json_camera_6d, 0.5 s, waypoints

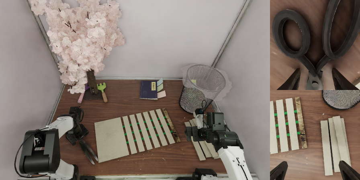R 310 215 788, -7 16 99, 99 -6 8, 91. L -323 290 901, -7 62 78, 70 -53 48, 60. Camera 888, 2 -66 -75
{"right": {"position": [0.310, 0.215, 0.788], "rotation": [-0.070, -0.986, 0.151, 0.995, -0.058, 0.083], "gripper": 0.091}, "left": {"position": [-0.323, 0.290, 0.901], "rotation": [-0.715, -0.578, 0.394, 0.696, -0.533, 0.481], "gripper": 0.060}}

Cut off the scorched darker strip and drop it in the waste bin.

{"right": {"position": [0.310, 0.215, 0.788], "rotation": [-0.070, -0.986, 0.152, 0.995, -0.058, 0.083], "gripper": 0.091}, "left": {"position": [-0.325, 0.290, 0.901], "rotation": [-0.710, -0.583, 0.394, 0.700, -0.526, 0.484], "gripper": 0.000}}
